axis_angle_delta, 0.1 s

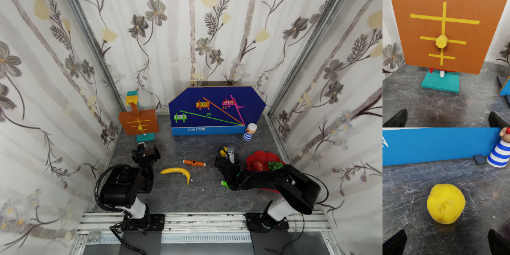R 319 -144 68, 85 -13 -52, -14 -99 1, 95. L 360 332 117, 96 24 -17, 25 -97 7, 95. Camera -119 86 912, 63 -2 -78, -1 -100 1

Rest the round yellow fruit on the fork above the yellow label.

right position: 2.9 -0.4 -1.6; rotation: -0.40 -0.55 -0.73 0.8
